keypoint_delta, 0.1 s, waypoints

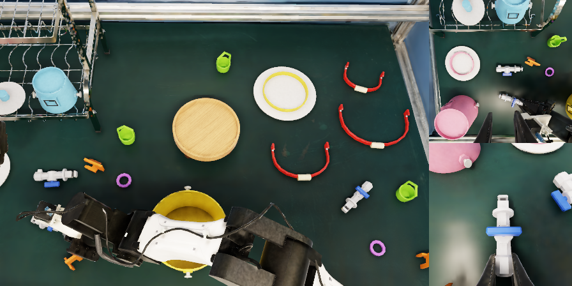R -256 846 199, -71 68 18, 24 0 97, 18. L -336 628 283, -1 94 33, 100 0 3, 24. Camera 866, 4 90 43, 100 -5 0

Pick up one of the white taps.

R501479501494490514487490489 L499500499507498503498499502
